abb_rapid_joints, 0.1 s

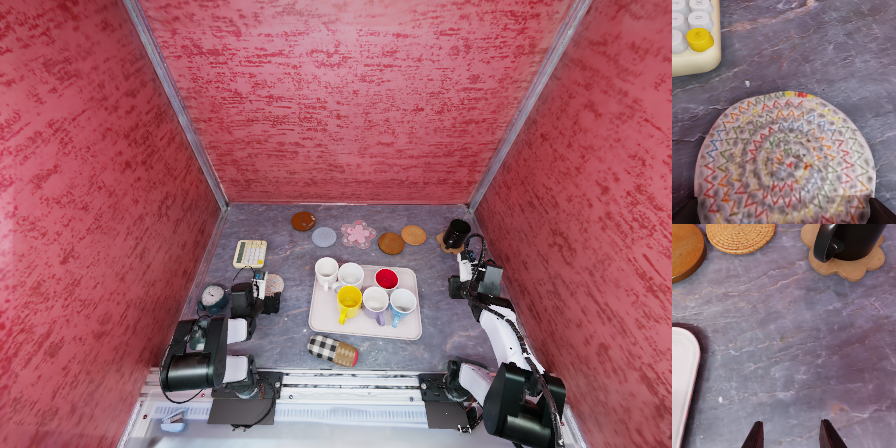R joints -15 61 32 -19 -11 -11, 294 -356 111, 70 0 -72, 0 -100 0, 32. L joints 6 77 9 29 10 8, 290 301 13, 76 -11 -64, -14 -99 0, 95. Camera -149 37 928, 64 1 -76, 1 -100 0
T_ROB_R: MoveAbsJ [-15.1,60.5,32.4,-18.7,-11.0,-11.1], vmax, fine, tool0;
T_ROB_R: g_MoveTo 32.3;
T_ROB_L: MoveAbsJ [5.8,77.2,8.6,28.5,10.1,8.1], vmax, fine, tool0;
T_ROB_L: g_MoveTo 95.4;

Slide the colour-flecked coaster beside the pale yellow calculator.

T_ROB_R: g_MoveTo 31.5;
T_ROB_L: MoveAbsJ [-5.7,88.9,15.2,32.6,-9.3,-7.2], vmax, fine, tool0;
